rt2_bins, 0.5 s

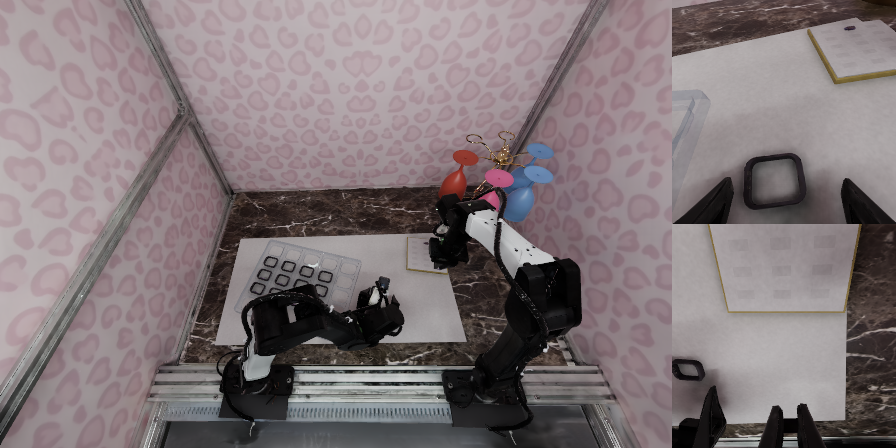R 308 -221 120, -4 9 -100, -13 -99 -9, 12. L 248 -49 32, 83 -25 -50, -30 -95 -2, 75. Camera -117 36 887, 60 6 -79, 4 -100 -5

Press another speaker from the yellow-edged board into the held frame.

0 128 128 128 128 128 128 255 127 131 113 137 130 130 49
